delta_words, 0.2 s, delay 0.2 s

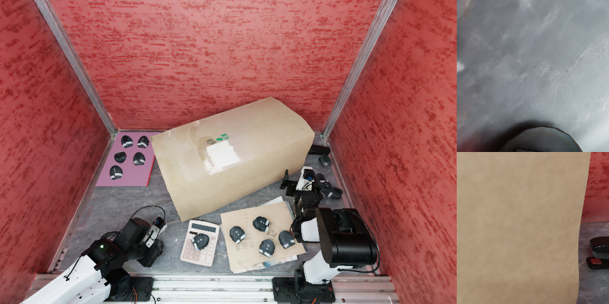R 289 736 497, 13 5 99, 99 2 -13, 91. L -263 855 251, 23 91 35, 82 1 -57, 55. Camera 878, 1 77 64, 100 -1 0

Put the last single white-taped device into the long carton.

R right 0 L left 5 up 14 near 11 tipnear 2 cw 1 tipleft 1 close 40
